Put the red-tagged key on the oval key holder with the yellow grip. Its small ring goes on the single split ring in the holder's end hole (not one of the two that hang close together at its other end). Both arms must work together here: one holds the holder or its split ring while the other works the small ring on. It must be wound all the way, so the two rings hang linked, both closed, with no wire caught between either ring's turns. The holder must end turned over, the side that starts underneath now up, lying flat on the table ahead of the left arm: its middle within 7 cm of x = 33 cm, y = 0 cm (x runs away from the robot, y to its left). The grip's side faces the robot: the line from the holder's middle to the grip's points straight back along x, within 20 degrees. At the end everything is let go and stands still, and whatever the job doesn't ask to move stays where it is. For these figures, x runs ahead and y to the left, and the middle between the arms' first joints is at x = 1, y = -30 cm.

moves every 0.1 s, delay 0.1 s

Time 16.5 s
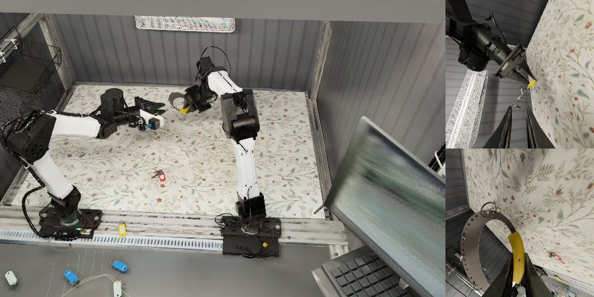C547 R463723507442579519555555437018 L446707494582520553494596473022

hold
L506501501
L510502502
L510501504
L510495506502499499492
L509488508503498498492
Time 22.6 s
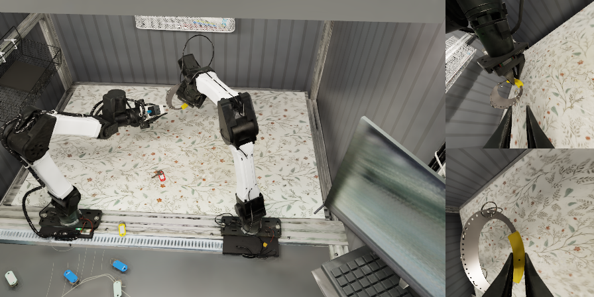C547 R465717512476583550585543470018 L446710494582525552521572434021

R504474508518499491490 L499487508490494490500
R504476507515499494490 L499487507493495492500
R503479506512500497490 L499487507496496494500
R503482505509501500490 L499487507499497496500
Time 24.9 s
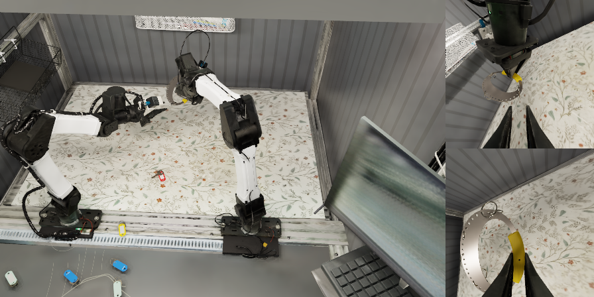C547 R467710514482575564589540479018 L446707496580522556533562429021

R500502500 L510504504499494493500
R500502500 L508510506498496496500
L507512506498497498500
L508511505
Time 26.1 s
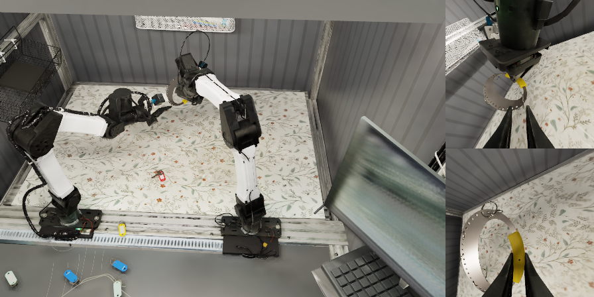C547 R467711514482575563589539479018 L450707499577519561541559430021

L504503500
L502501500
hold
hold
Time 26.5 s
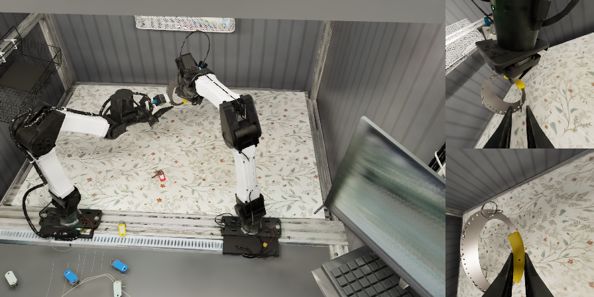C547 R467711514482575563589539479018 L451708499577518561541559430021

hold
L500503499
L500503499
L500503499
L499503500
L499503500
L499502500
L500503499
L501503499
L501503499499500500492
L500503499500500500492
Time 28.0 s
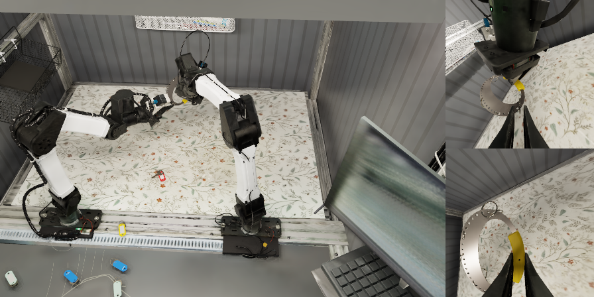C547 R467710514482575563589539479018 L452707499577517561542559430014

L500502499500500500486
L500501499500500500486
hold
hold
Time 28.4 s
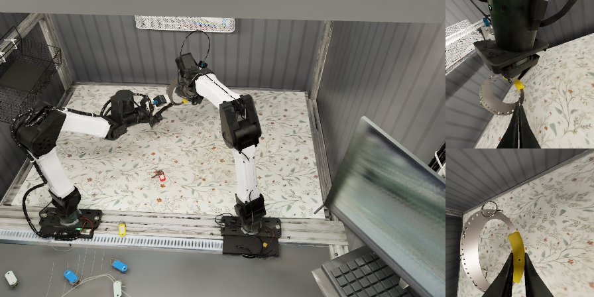C547 R467710514482575563589539479018 L451708499577517561542559431002

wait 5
R501502497497501500490 L501500497496501500498
R502504493494502500490 L501500494493502501498
R504506488489503500490 L502500491488503501498
R505508484486503501490 L503499487484504502498
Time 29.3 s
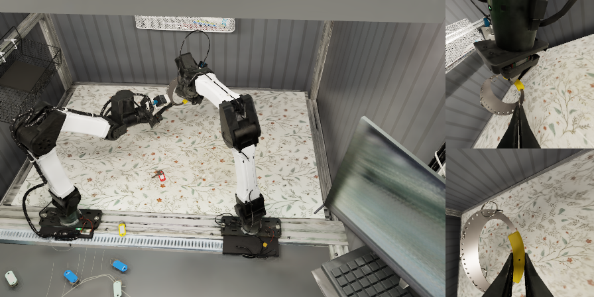C547 R467711514483576562589539478018 L452708499577518561542558430002

R506508480483504502490 L504497484481505502498
R506510476481504502490 L505498481479506502498
R507513473478505502490 L505501479477507502498
R508516470476505502490 L506502477475508502498
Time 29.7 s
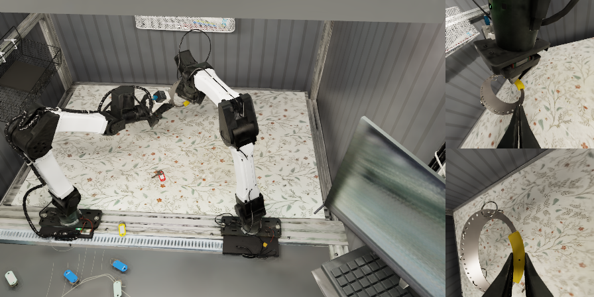C547 R468712509485585551588535468018 L452707496579527555540546421002

R508516467475505503490 L506502475474508503498
R507516465474505503490 L506502473474508503498
R506514464475505503490 L505501473475508503498
R505513465476504503490 L504501474476508502498
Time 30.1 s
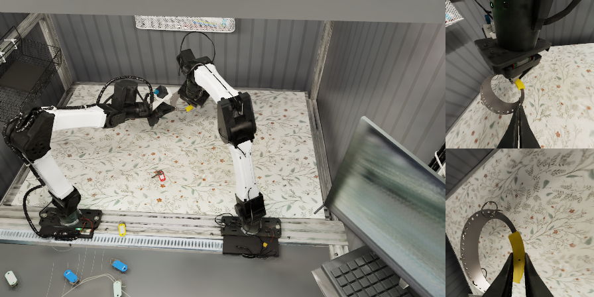C547 R471715503487593534586528457018 L454707492581539545536529411002

R503511470480503503490 L503501477481507502498
R503509473482503502490 L503500479483507501498
R502508475484502502490 L503500481485506501498
R502506477486502502490 L503499482486506501498
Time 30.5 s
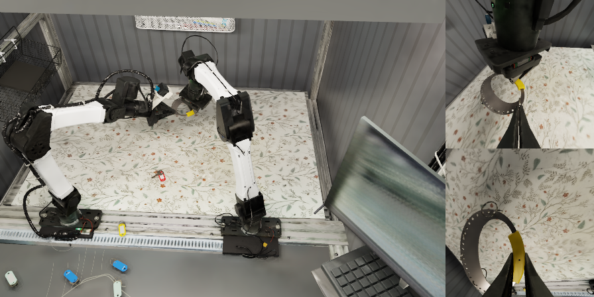C547 R472717497487597520584522450018 L455708488582546535532514406002

R502506480487502502490 L503499484488505501498
R503506481488502502490 L503500485489505501498
R503506481487502502490 L503500486489505501498
R503506480487502502490 L503500485488506501498
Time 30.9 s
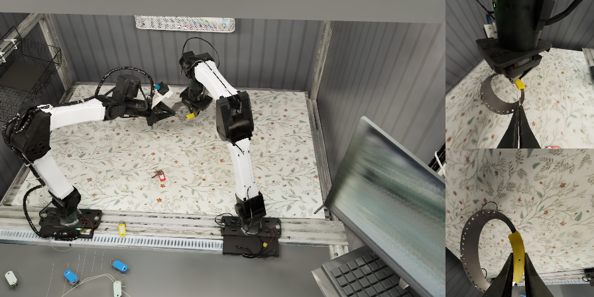C547 R472717494486598512582519447018 L455707486582548530531507405002

R503505483489502501490 L503500487490505501498
R502505486491502501490 L502501489492505501498
R501504489493501500490 L502501490494504501498
R501504490494501500490 L502500491495504501498
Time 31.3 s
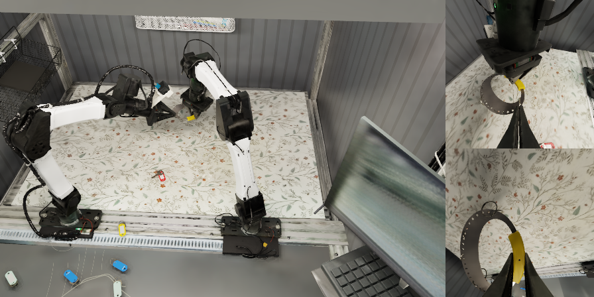C547 R473718492485599508582516445018 L456707484582550526530502404002

R501503491495501501490 L502500492496504501498
R501503492495501501490 L502500492496504501498
R501503493496501501490 L502500493496504501498
R501503494497500500490 L501501494497503500498
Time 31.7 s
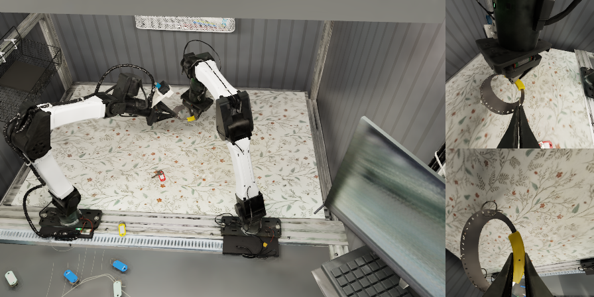C547 R473718491485599505581515444018 L456707484582551524528499404002

R500503496 L501501496
R500502498 L500501497
R500502499 L500501498
hold
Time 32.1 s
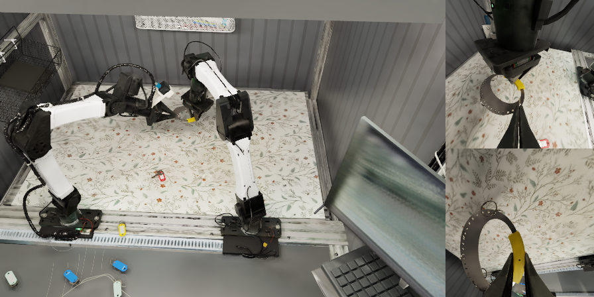C547 R473718489485599503581514443018 L456707483583552522527497404002

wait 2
R500500502
R500499502
R500499502
R500499502
R500499502
R500499502501500500514
R500499502501500500509
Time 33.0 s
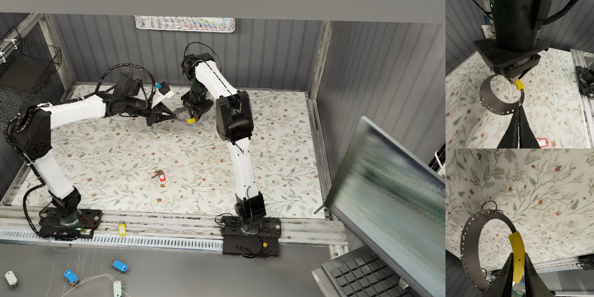C547 R473719489485599502581513443018 L456708482583552521526497404002

R500499502501500500507
R502500497 L499499503
R503500495 L499498504
R503500495 L499498504502498500498
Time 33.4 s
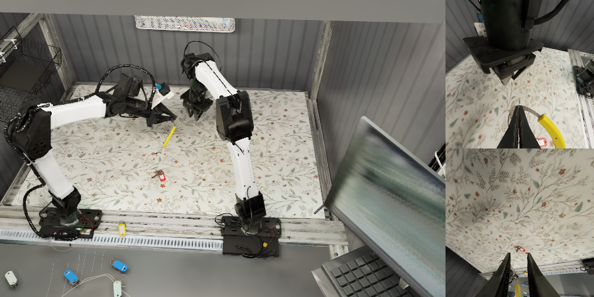C547 R472719491484599505581516443026 L457708481583552519525495403002

R503500494 L499498504
R503500495498500499508 L499498504
R502500497498500499508 L499499504
R501500498499500500505 L498500503
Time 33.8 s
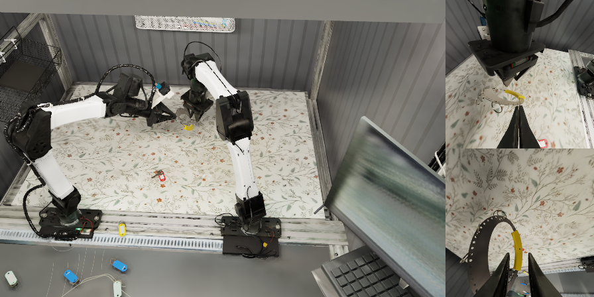C547 R473719490484599503581515443031 L457708482584551520525496403002

L499500502
hold
hold
R501496501
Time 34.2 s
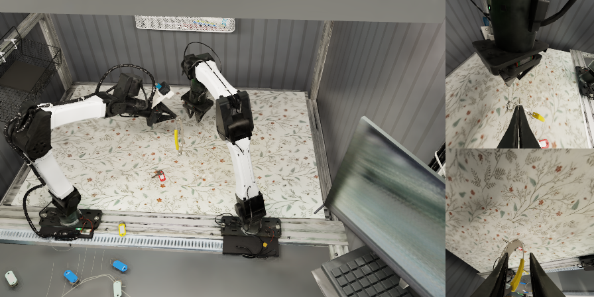C547 R473719489485599502581514443034 L457708482583551521526497403002

R501492501
R505488500
R508486501
R516491499 L492497506497497496498
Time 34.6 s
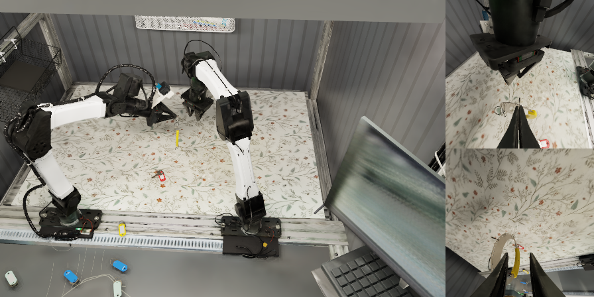C547 R473717489484599503581515443034 L456708482583552521526497404002

R522494499 L485496513495494492498
R514499497501494499500 L476494518492492487498
R503501494503489498500 L470488521491490483499
R492503492504484498500 L467480519491491479499
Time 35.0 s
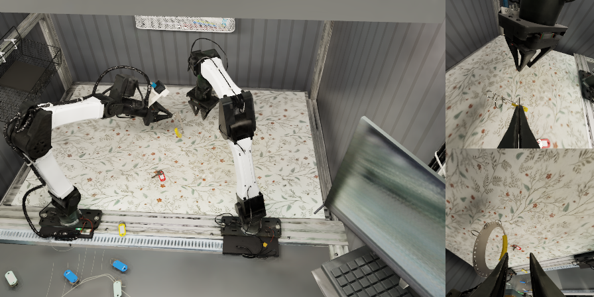C547 R478716490485599502581513442034 L451710487583549525534490407002

R487505494506482498500 L467476515492492477499
R488503497506485498500 L479478507495497482499
R487503498507485498500 L478478504495498482499
R487503498508484498500 L474479504495498481499
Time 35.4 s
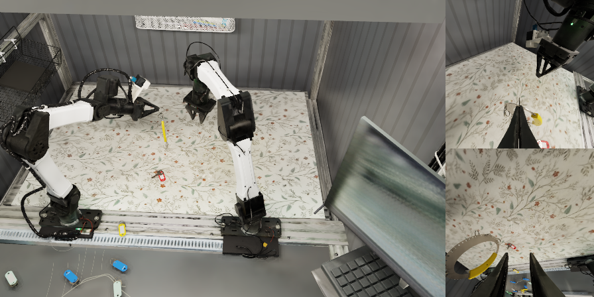C547 R476718487487599501588512454034 L439708494587538532543475413001

R490503498507486498500 L476483502496498484499
R488504497508484498500 L471483502496497484499
R486504497509482497500 L470481498496498483499
R488503498508484498500 L477484495497500485499
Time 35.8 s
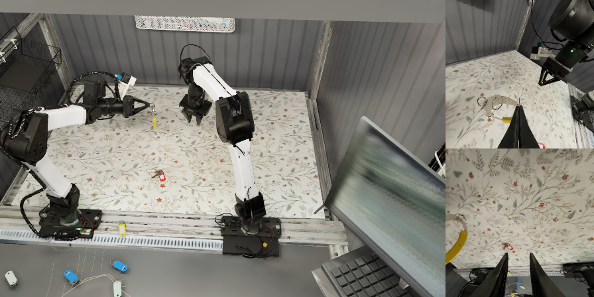C547 R473720486488599502593512464034 L431707497589529536545464418001

R485503497508482497496 L472484495498500485499
R485505496509480497500 L470484492498501485499
R483508493510476496500 L465486488497500485499
R480508491510474496500 L464486487497500486499
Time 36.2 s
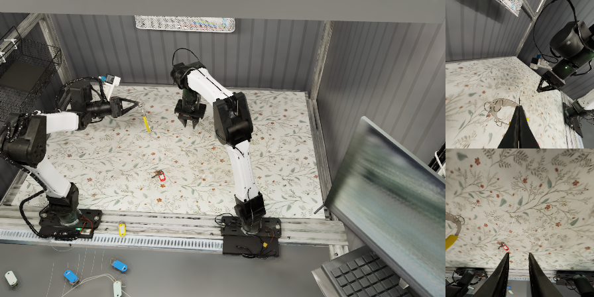C547 R469723484491599505597510480031 L421705497590518540543453423001

R479507492511473496500 L471487484498502488499
R480508493512473496500 L476489483498503489499
R481509491512473496500 L486492486499504493499
R481508491512472497500 L495493489500504496499
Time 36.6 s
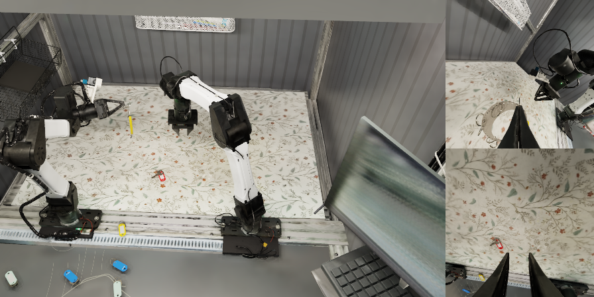C547 R462728478494599509599505509031 L408704495590508544540444428001

R480507491513472497495 L501493492501504498499
R480507491513472497495 L501496494501503499499
R480507490513472496495 L500498495
R481507490512472496500 L500499496
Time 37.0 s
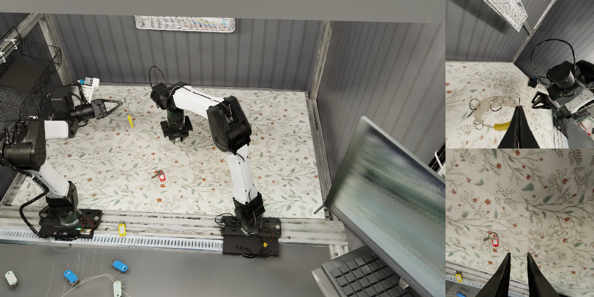C547 R457732472495599514593499536026 L408702493591506542537443427001

R482508490512473496500 L500500497
R483508490512473497500 L500500498
R484507489512474497500
R484506489513474497500
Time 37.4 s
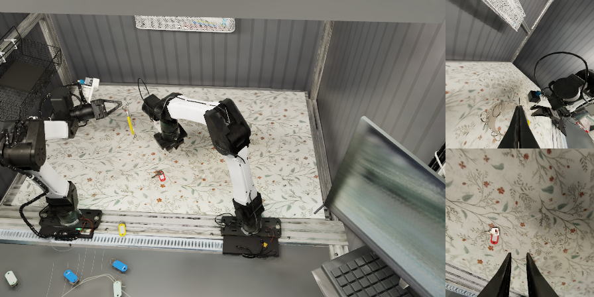C547 R453737467496598519580492559024 L408702492592505540536443426001

R484505489513475497500
R485505489512475497500
R486505489512476497495
R487505490511477498495
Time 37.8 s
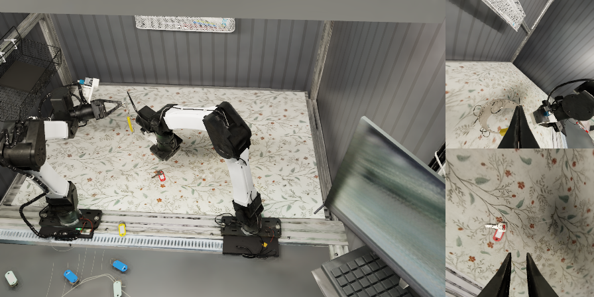C547 R450741461495597525563483576023 L408702492591505540536443426001

R488504489511478498500
R489503491511480498500
R490500495509485499500
R492500497508487500500
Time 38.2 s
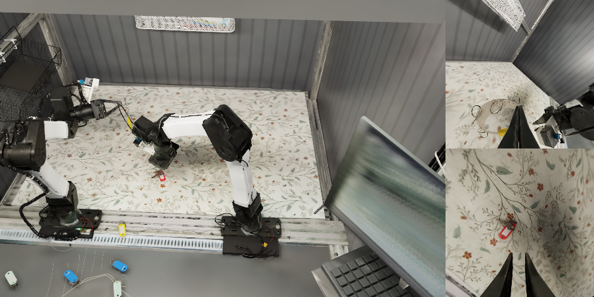C547 R448743457494595529547477585020 L408702492591505540536443426001

R493499498508489500500
R494500496507489500500
R494499496507491500500
R494499497506491501500
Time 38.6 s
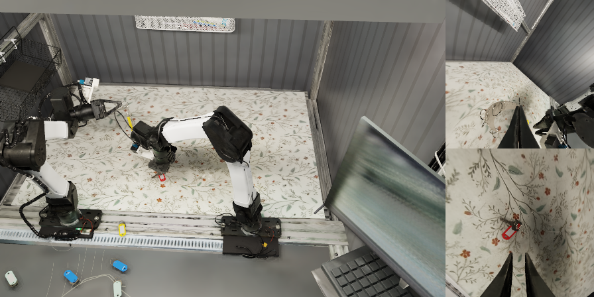C547 R447745454492594533535472589020 L408702492591505540536443426001

R494499496506491500500
R494500495507490500500
R494499497506492501500
R496498499505494501500
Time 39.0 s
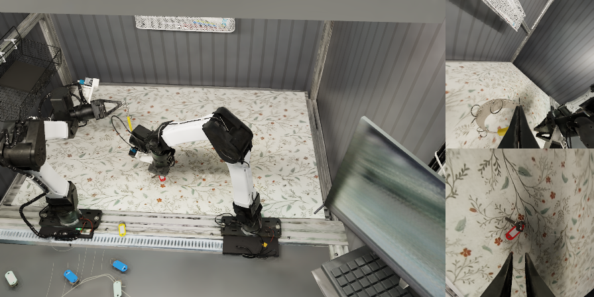C547 R446746452491594534528469591020 L408702492591505540536443426001

R496496503504497502500
R496495503504498502500
R497496502504498502500
R497496502504499502500
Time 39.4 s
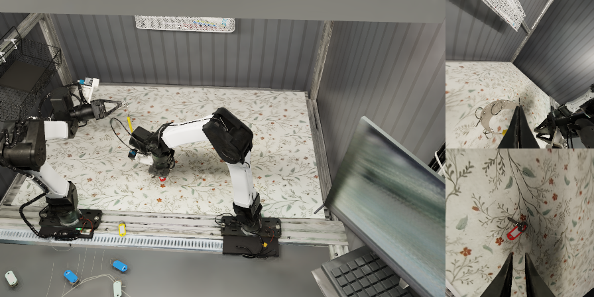C547 R446746452491593535525468591020 L408702492591505540536443426001

R497497502503499502500
R498498501
hold
hold
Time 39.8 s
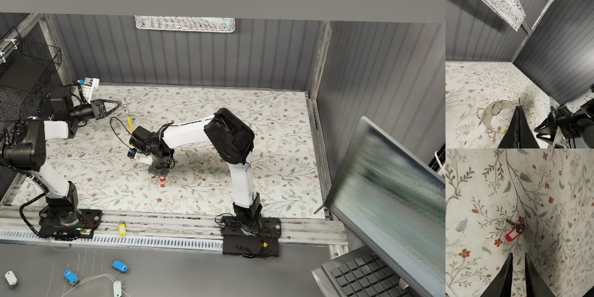C547 R445745453489592538525466591020 L408702492591505540536443426001

hold
hold
hold
hold
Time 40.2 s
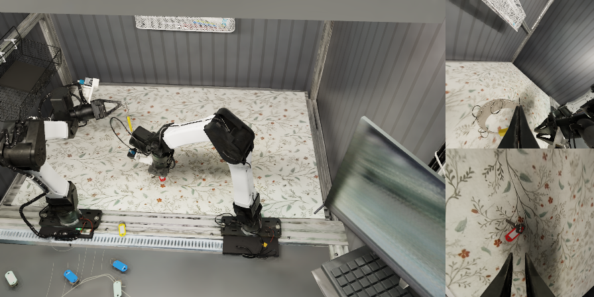C547 R445745453488592538525466591020 L408702492591505540536443426001

hold
hold
hold
hold
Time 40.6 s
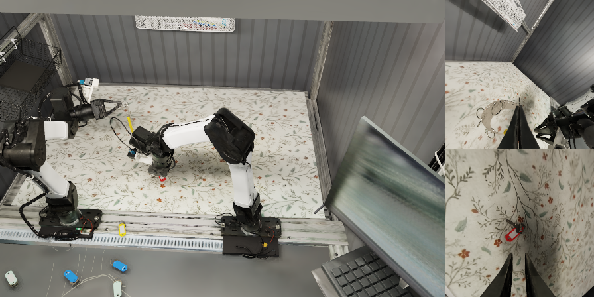C547 R445745453488592538525466591020 L408702492591505540536443426001

hold
hold
hold
hold
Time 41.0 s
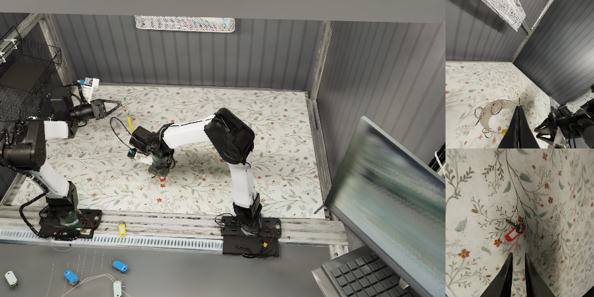C547 R445745453488592538525466591020 L408702492591505540536443426001

hold
hold
hold
hold
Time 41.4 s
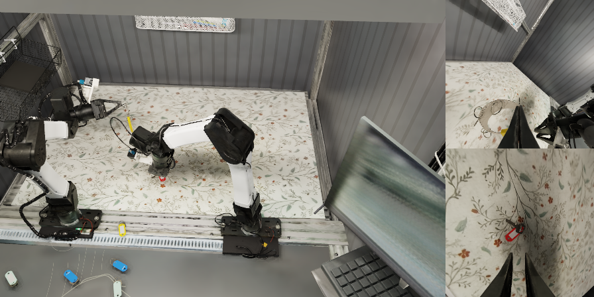C547 R445745453488592538525466591020 L408702492591505540536443426001

hold
hold
hold
hold
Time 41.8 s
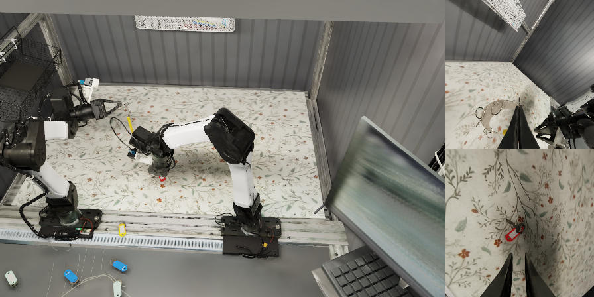C547 R445745453488592538525466591020 L408702492591505540536443426001

hold
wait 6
R497505503500497500500
R494510507500494500500
R493509507500494501500
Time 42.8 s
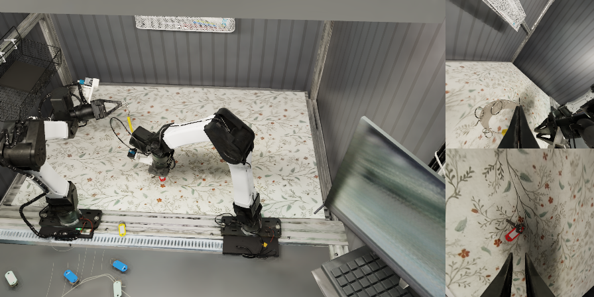C547 R445745453488592538524466591020 L408702492591505540536443426001

R491512508500493501500
R491514510500493501500
R492516512499493500500
R494515510499495499500
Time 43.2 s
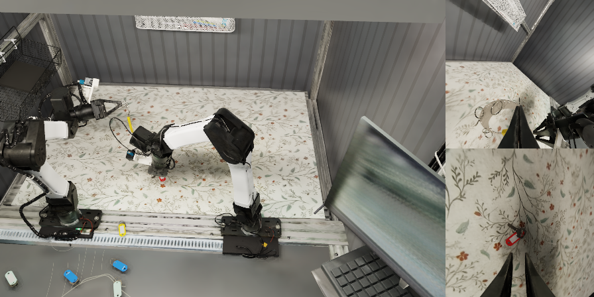C547 R443746454484591537518465592020 L408702492591505540536443426001

R494515509499496500495
R493514509499496500495
R493515510499495500500
R494516510499495500500
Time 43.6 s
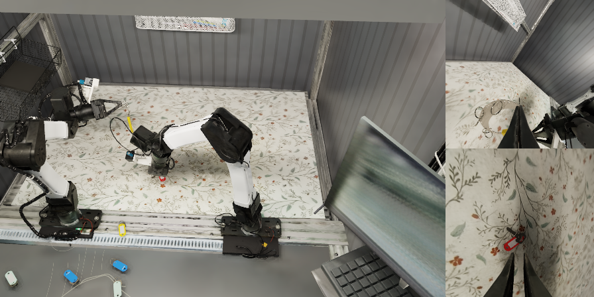C547 R441748455482591536514466593015 L408702492591505540536443426001

R494514509500496500500
R496512507
R497511506
R499511506
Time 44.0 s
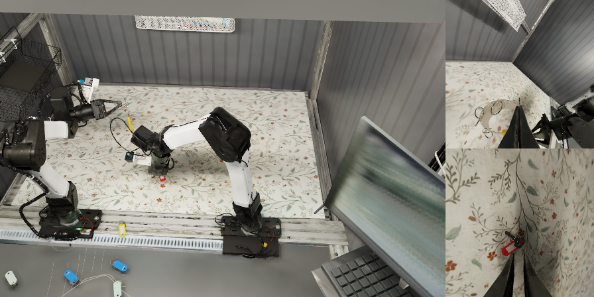C547 R440750456480591536511465593015 L408702492591505540536443426001

R499510505
R499510505
R500510505
R500509504
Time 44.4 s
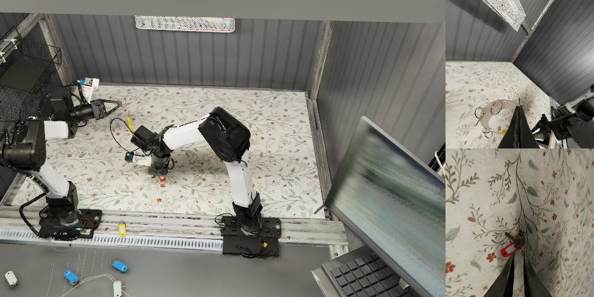C547 R440751457480591536510465593015 L408702492591505540536443426001

R499504503
R498501501
hold
hold
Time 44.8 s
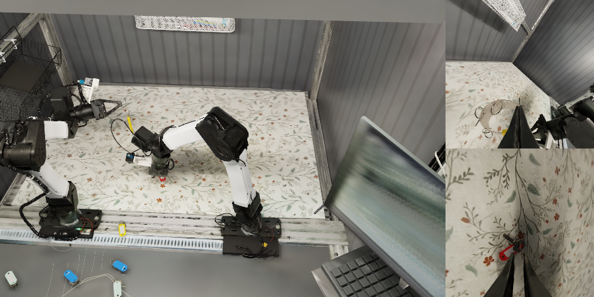C547 R440752458481591536510466593015 L408702492591505540536443426001

hold
hold
R499502502499502497500
R498504504499504495500
R498502504499504495500
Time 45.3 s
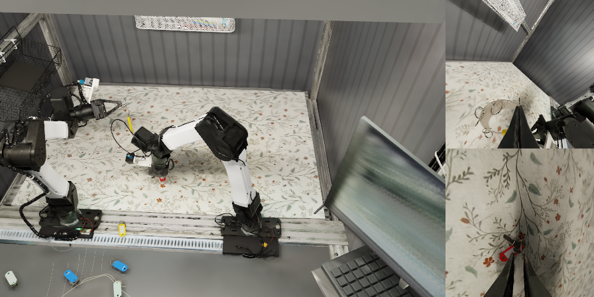C547 R440753458481592535510466594015 L408702492591505540536443426001

R499499504500504496500
R500498504501504497500
R500500504501503498500
R500502504501503499500
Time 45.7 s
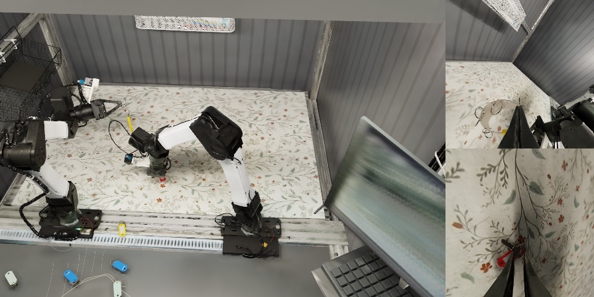C547 R439755459486593534510467594015 L408702492591505540536443426001

R500500503
R499498503
R499497503
R499497504
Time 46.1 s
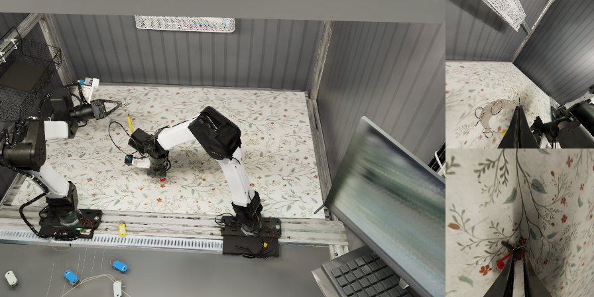C547 R439757459487593534510467594015 L408702492591505540536443426001

R499497504
R499496503
R499496503
R498496503
R498497502
R499498501
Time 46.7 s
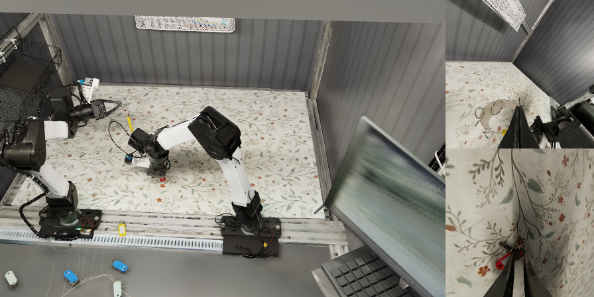C547 R439756460487593535512466593015 L408702492591505540536443426001

hold
hold
hold
R501500499499499499485
R501501499499499499485
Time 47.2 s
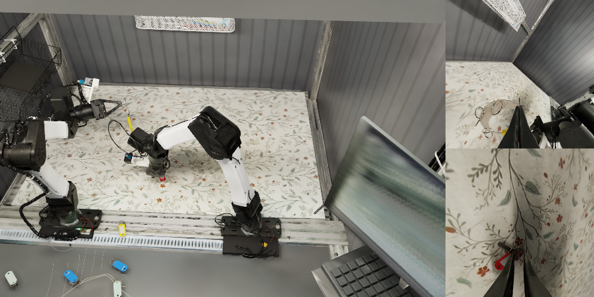C547 R439756460487592536512466593009 L408702492591505540536443426001

hold
hold
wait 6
R502490499
R504479499
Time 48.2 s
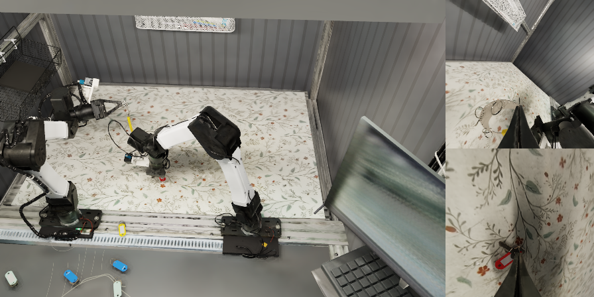C547 R439756460487593535512466593001 L408702492591505540536443426001

R506468499
R507459500
R510450500502500503499
R512447500502500503499
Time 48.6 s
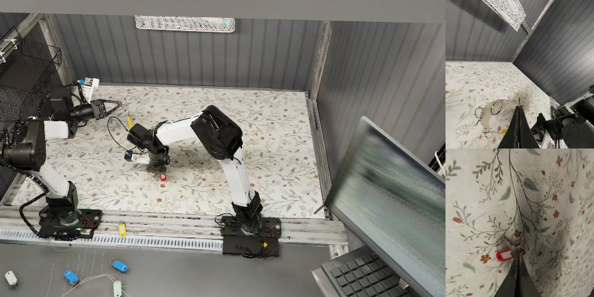C547 R441750459489594533511468594001 L408702492591505540536443426001

R511457499503497500499
R509470498504493497499
R508480497505489493499
R509482498506487492499
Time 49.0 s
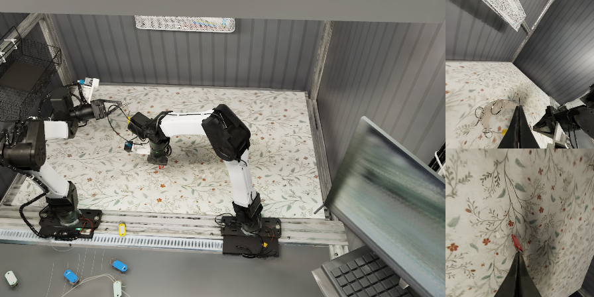C547 R442740460488593534509467594001 L408702492591505540536443426001

R507478500508485491499
R506476501509484491499
R506473501509482491499
R506472499509481490499
